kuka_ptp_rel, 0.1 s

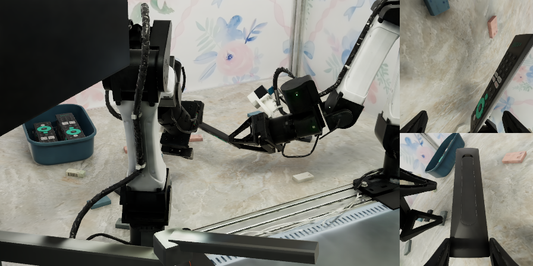R joints 61 84 16 44 16 48, 213 -17 78, 67 63 -40, 33 -73 -60, 43. L joints -33 73 33 -6 17 -80, 252 81 89, 39 -61 -69, 47 -51 72, 80. Camera -829 658 639, 80 -44 -40, -48 -88 1

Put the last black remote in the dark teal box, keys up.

R: PTP_REL {A1 -0.18, A2 0.90, A3 0.40, A4 2.12, A5 0.08, A6 3.31}
R: GRIP(32.5)
L: PTP_REL {A1 0.90, A2 -1.11, A3 -3.43, A4 5.89, A5 0.65, A6 -0.79}
L: GRIP(84.1)
